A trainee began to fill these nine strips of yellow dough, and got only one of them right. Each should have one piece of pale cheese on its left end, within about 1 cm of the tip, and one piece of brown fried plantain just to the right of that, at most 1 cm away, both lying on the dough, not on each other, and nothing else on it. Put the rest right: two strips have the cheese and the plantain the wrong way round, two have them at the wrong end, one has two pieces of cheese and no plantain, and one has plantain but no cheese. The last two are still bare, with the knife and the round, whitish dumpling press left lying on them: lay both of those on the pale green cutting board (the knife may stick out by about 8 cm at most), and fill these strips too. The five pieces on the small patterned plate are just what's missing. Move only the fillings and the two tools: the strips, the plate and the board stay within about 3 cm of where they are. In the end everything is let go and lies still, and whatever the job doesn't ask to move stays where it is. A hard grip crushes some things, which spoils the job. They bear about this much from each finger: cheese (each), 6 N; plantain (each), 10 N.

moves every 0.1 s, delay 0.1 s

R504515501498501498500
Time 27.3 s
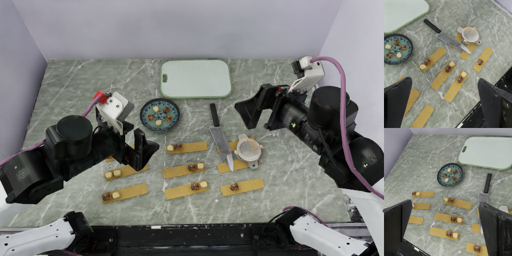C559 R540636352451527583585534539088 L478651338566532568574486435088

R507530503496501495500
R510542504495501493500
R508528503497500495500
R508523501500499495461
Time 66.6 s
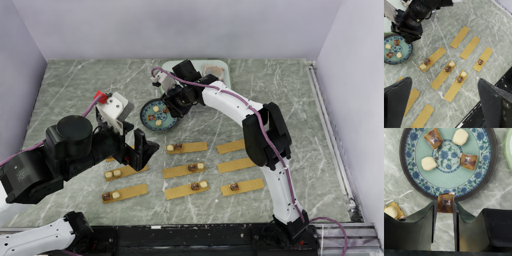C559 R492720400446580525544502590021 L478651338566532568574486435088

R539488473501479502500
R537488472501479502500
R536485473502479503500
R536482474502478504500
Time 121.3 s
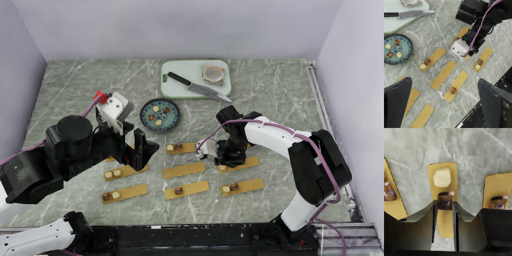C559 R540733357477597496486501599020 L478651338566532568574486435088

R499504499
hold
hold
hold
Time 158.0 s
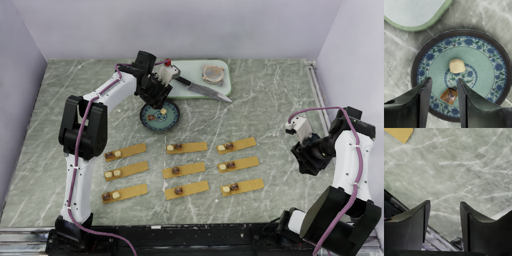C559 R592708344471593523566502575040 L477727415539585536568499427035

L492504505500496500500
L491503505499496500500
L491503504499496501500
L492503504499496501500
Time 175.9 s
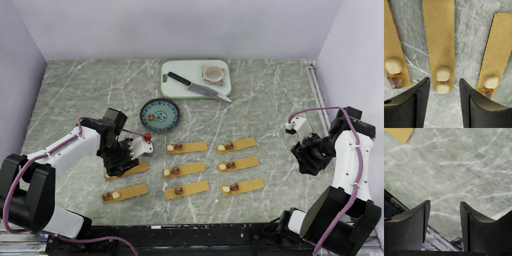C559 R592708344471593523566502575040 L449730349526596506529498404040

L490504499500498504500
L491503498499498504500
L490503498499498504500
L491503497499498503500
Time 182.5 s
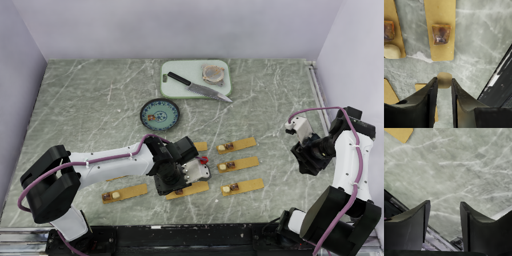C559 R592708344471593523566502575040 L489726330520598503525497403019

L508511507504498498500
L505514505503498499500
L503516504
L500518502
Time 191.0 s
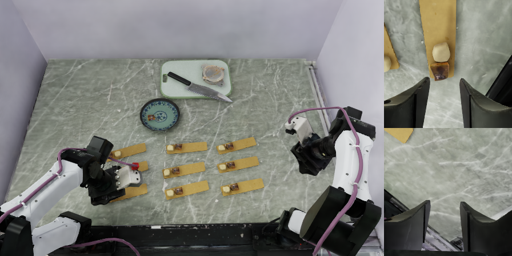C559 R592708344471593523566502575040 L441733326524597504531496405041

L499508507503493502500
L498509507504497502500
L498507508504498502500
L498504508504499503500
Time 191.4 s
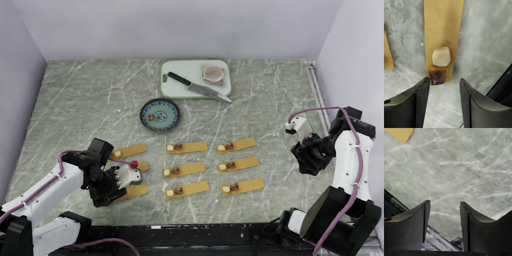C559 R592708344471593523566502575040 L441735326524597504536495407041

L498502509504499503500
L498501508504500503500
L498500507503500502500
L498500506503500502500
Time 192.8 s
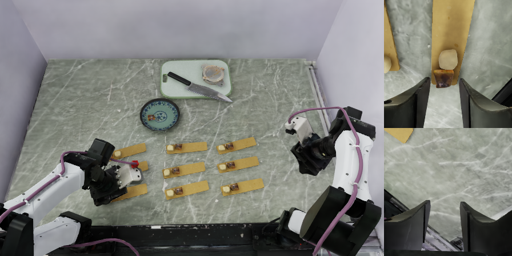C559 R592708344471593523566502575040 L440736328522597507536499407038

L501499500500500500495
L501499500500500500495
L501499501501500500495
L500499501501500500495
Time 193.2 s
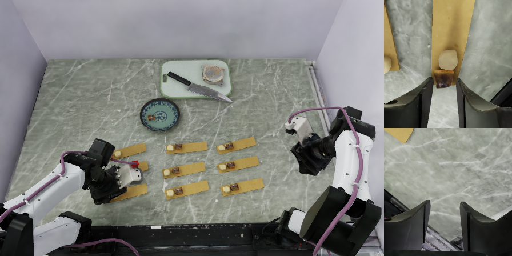C559 R592708344471593523566502575040 L440736328521597507537499407032

L500499501501500500495
L500499501500500499495
L500499500500500500495
L500500500500500500495
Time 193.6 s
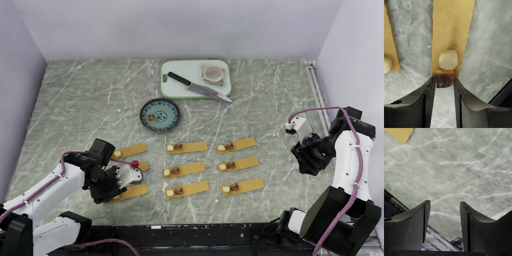C559 R592708344471593523566502575040 L440736328521597508536499407025

L500500500500500500495
hold
hold
hold
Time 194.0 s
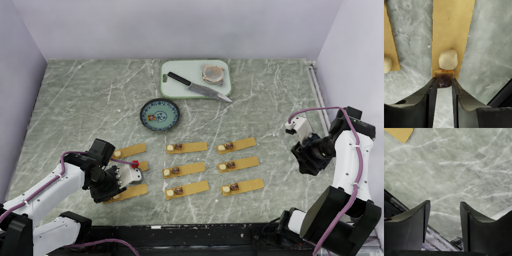C559 R592708344471593523566502575040 L440736328521597508536499407021

hold
L500495500
L500489500
L500480500
L500472500
L503470511499502500500
L505473520497504501500
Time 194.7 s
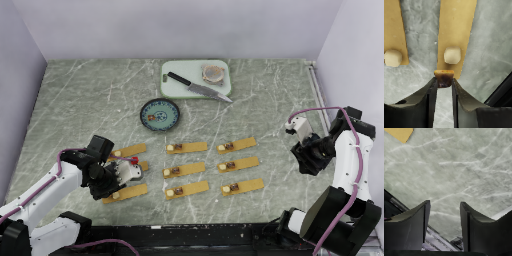C559 R592708344471593523566502575040 L441730330522597511536502407020

L504483517496504501500
L506493523496506501500
L505501524496506501500
L508500532499506499500
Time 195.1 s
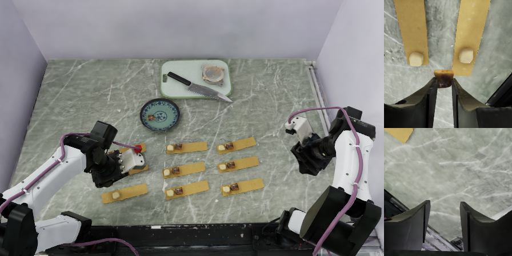C559 R592708344471593523566502575040 L443725337521598507533499406020

L509501534500506499500
L508503530501505498500
L508503526502505498500
L507503522502504497500
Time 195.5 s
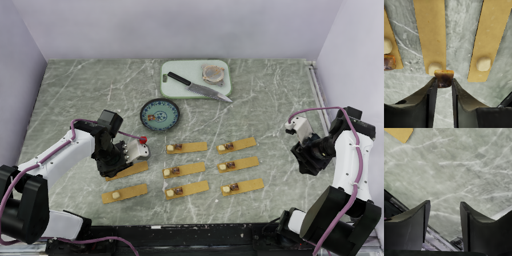C559 R592708344471593523566502575040 L445727346520598505530498405020

L505501515502503497500
L504503510501502497500
L504505506501502497500
L504508505500502498500
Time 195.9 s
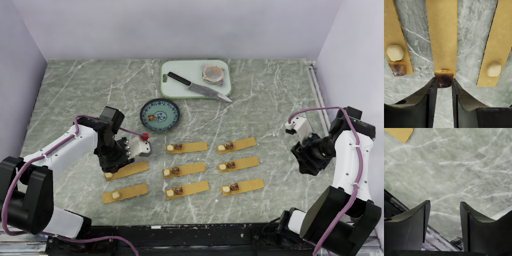C559 R592708344471593523566502575040 L445727349520598506529500404020

L503510503
L503512501
L502512499
L502511497498502498500
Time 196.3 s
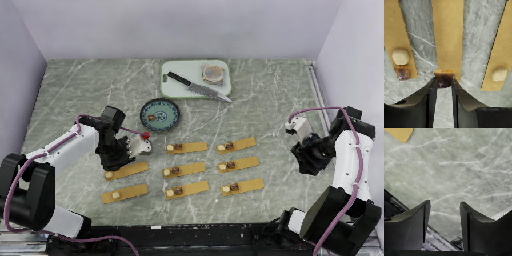C559 R592708344471593523566502575040 L446729351521597508529501404020

L501510495498502498500
L501508494497502498500
L501508494497502499500
L501507493497502499500
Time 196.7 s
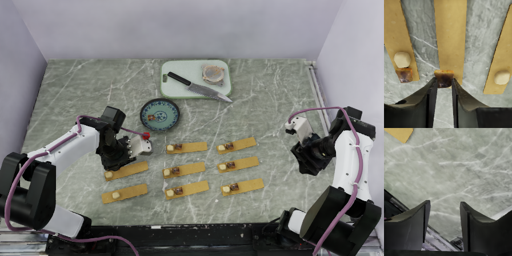C559 R592708344471593523566502575040 L446729351521597508528502404020

L500507493497501499500
L500506494497501499500
L501504496
L501502499
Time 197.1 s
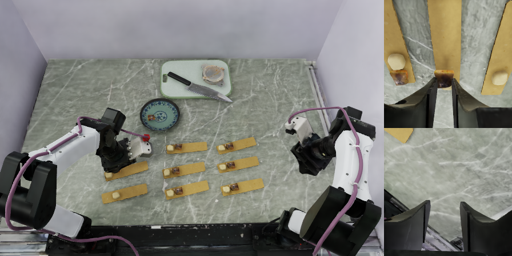C559 R592708344471593523566502575040 L446731350522597506527500404020

hold
hold
hold
hold
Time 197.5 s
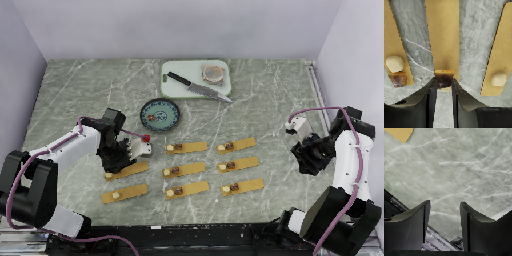C559 R592708344471593523566502575040 L446731350522597505527499404020

L499504499
L498507499
L498509499
L498509500
L499509502
L499509502
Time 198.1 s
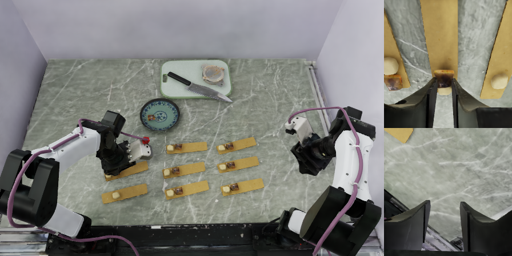C559 R592708344471593523566502575040 L446734349522597504527498404020

L500506502
L500503502
L501500502
L501500502
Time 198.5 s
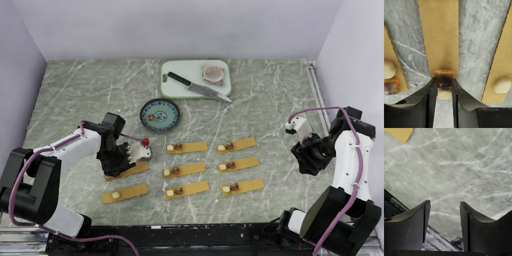C559 R592708344471593523566502575040 L445736349522597504527498404020

L501500502
L501500502
L501500502
L500500502
L500500502
L501500502
L500500502
L500499502
hold
L500500501501501500520
L500500501501501500520
L500500500500501500515
L499500497
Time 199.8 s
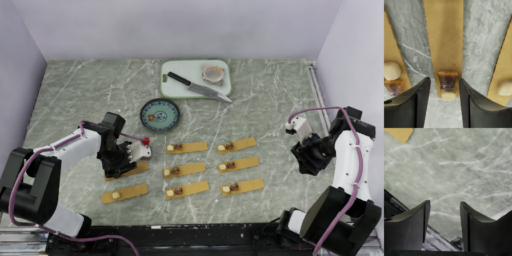C559 R592708344471593523566502575040 L446736350523597507527500404040

L499500496
L499500495
L499500496
L499493496
L499486497
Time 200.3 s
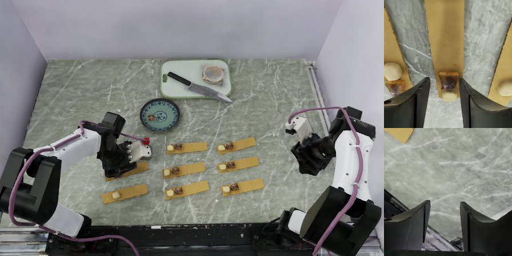C559 R592708344471593523566502575040 L446736350523597507526500404040

L500473496499498500500
L501459499501496499500
L504460488503492499500
L506468473503488499500
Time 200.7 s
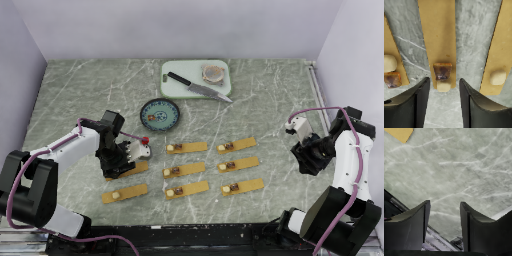C559 R592708344471593523566502575040 L445731348522597505527498404040

L506481459500486500500
L503492462498488501500
L500501466497487502500
L498505473498487503500
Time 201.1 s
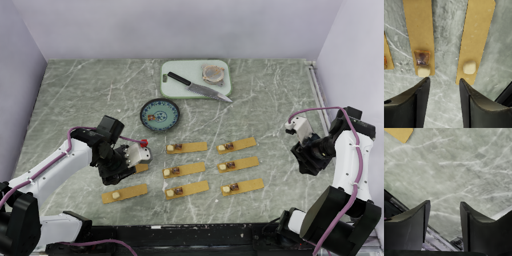C559 R592708344471593523566502575040 L448724338524597508536499407040

L499507475499488503500
L500504481501489502500
L499503487502490502500
L499504494502492502500
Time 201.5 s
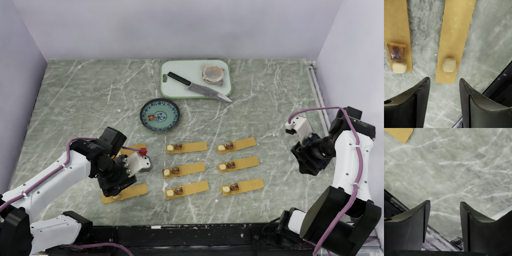C559 R592708344471593523566502575040 L448727331522597508542497409040

L499506499502494502500
L499508502502496501500
L500509505503497501500
L500510506504498501500
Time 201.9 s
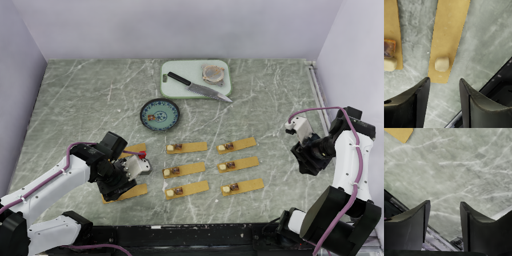C559 R592708344471593523566502575040 L448729329521597507546496411040

L501508507504498501500
L501505507504498501500
L501502507504498501500
L501501507504498501500
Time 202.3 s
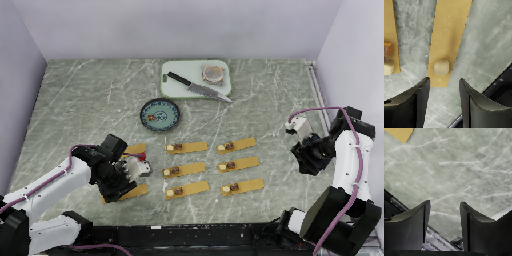C559 R592708344471593523566502575040 L448731329521597507546497411040

L500501506503498501500
L500500505503498501500
L500500503
hold
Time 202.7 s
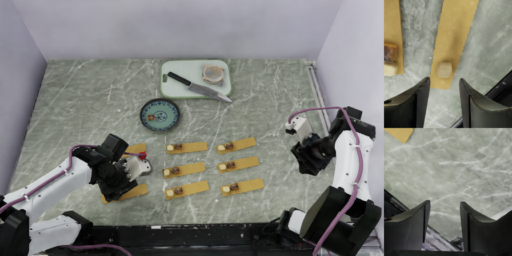C559 R592708344471593523566502575040 L448731330520597510547499412040

hold
hold
hold
L500503500500502499500
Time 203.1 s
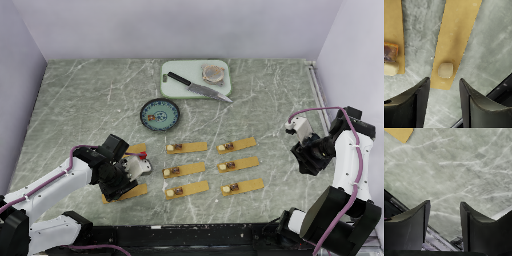C559 R592708344471593523566502575040 L448731330520597511548500412040

L501506500500503499500
L501509500500504499500
L502509500500505499500
L502510501500506499500
L503510501500506499500
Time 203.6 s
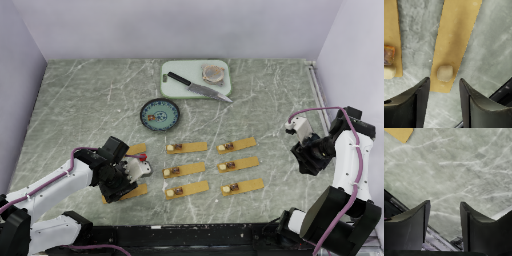C559 R592708344471593523566502575040 L447733330520597511547500412040

L503507501500506499500
L503504501500505499500
L503501501500504499500
L503501500499503499500
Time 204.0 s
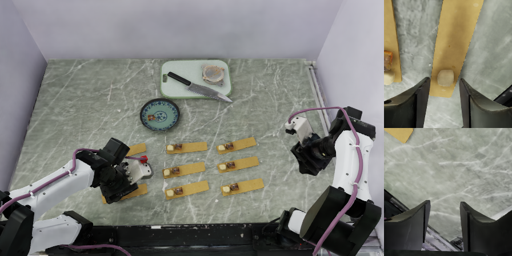C559 R592708344471593523566502575040 L447735330520597511544501410040

L502501499499503499500
L502501499499503499500
L502500499499503499500
L502500499
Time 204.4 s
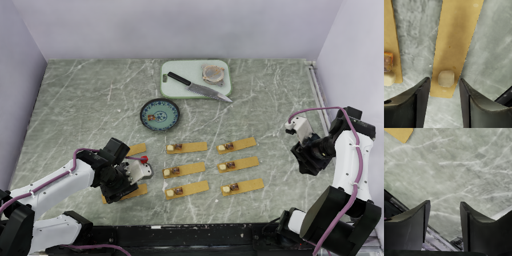C559 R592708344471593523566502575040 L447736330520597511543501410040

L502500499
hold
hold
hold
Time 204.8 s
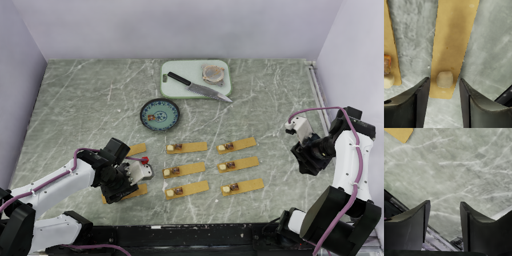C559 R592708344471593523566502575040 L448736330521597509542500409040

hold
hold
L500499500500499500495
L500499501500499500495
L500499501500499500495
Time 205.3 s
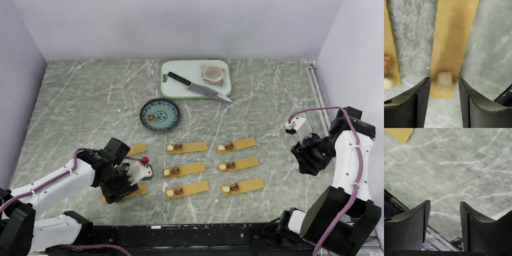C559 R592708344471593523566502575040 L448736330521597509541500409037

L500499500500499500495
L500499500500499500495
L500499500500499500495
L500499500500500500495
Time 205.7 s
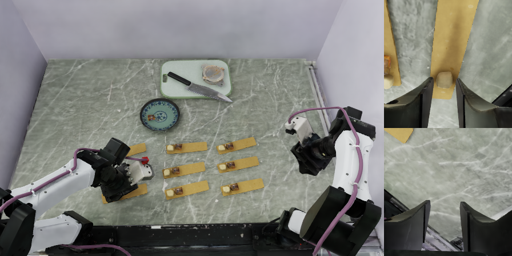C559 R592708344471593523566502575040 L448736330521597509541500409030

L500499500500500500495
L500499500500500500495
L500499500500500500495
L500499500500500500495
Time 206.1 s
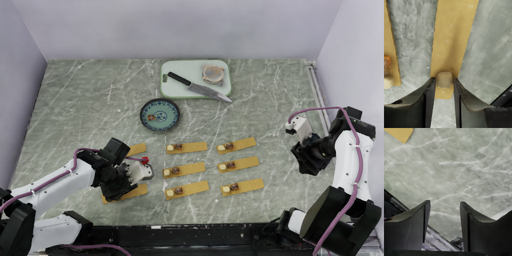C559 R592708344471593523566502575040 L448736330521597509541500409024

L500499500500500500495
hold
hold
hold
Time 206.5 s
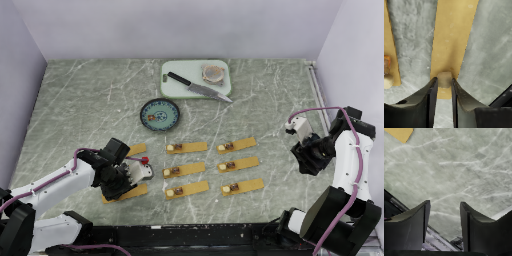C559 R592708344471593523566502575040 L448736330521597509541500409019

hold
L500495501
L500490501
L501482501
L501476501
L494477498500506500500
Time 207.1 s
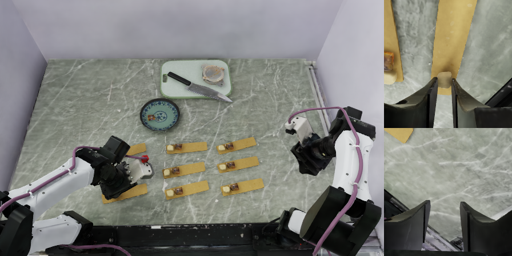C559 R592708344471593523566502575040 L448733330521597509541500409019

L487480494499513500500
L479490490498517501500
L477496489498518501500
L480500490499518501500
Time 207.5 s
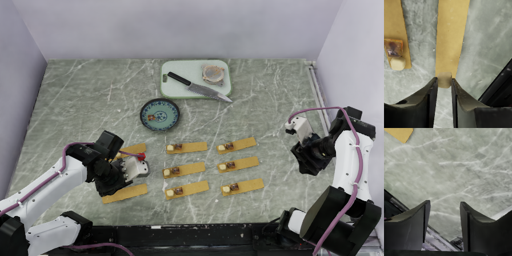C559 R592708344471593523566502575040 L445727330522597508535500406019

L487502492499515500500
L492507493499511500500
L496511494498507500500
L497515494498505500500
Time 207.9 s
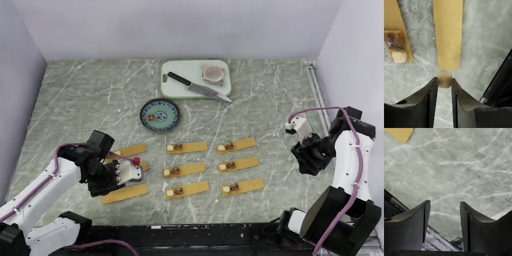C559 R592708344471593523566502575040 L441726329523597507524501403019

L497517494498503500500
L498519495
L499517498
L500514499
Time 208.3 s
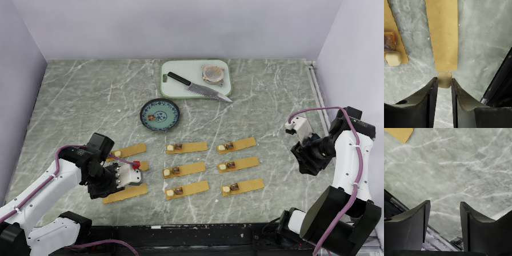C559 R592708344471593523566502575040 L441728328522597505522500402019

L500511499
L500509499
L499509498
L499509497
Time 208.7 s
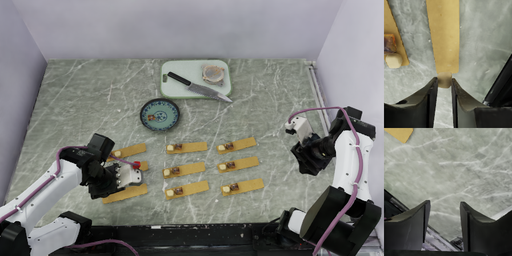C559 R592708344471593523566502575040 L441729328523597506522501402019

L499508497
L499504499
hold
hold
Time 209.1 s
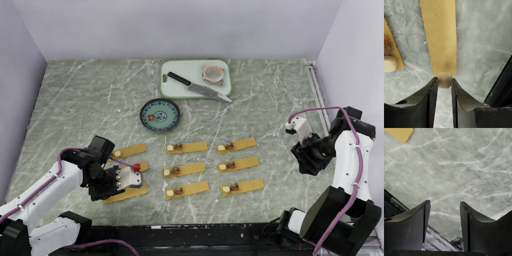C559 R592708344471593523566502575040 L441731327523597504521499402019

hold
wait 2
L500504499
L500507499
L500509499
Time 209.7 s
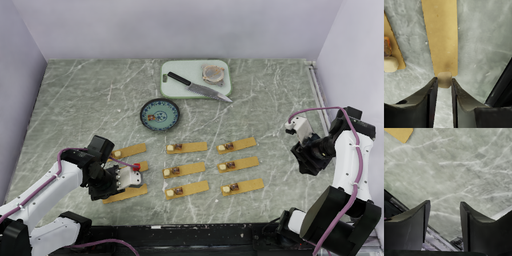C559 R592708344471593523566502575040 L441731328523597504520500402019

L500510500
L501509502
L501509502
L501505502
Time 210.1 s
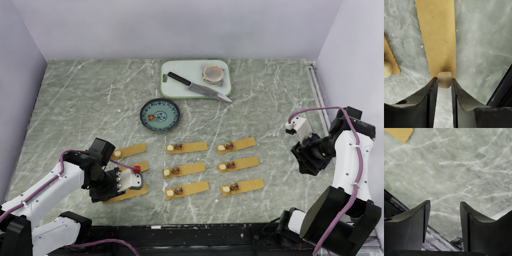C559 R592708344471593523566502575040 L441734327523597503520499402019

L501502502
L501500502
L500500502
hold
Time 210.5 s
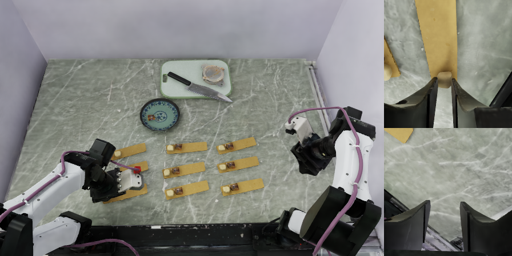C559 R592708344471593523566502575040 L441735327523597504520499402019

hold
hold
hold
L500500500500500500522
L500500500500500500522
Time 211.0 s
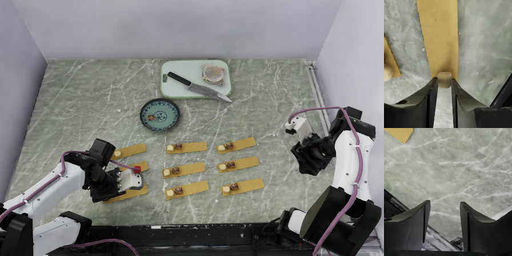C559 R592708344471593523566502575040 L441735328523597504521500402024

L500500500500500500516
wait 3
L500494500
L500488500
L500476501
L500465504
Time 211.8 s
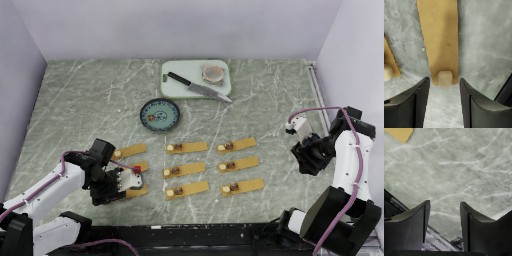C559 R592708344471593523566502575040 L441735327523597504521499402041

L500462519501498500500
L497467529
L496476531498497501500
L496485535498498501500
